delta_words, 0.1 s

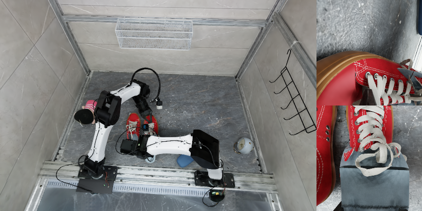R -51 856 317, 7 87 49, 99 -10 4, 54. L -51 879 475, 40 75 -52, 27 -65 -71, 0. Camera 938, 0 83 56, 100 0 0

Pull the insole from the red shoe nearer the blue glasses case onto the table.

R up 3 away 1 tipnear 1 close 40 L left 2 down 12 near 1 tipaway 1 cw 1 tipleft 2 open 1
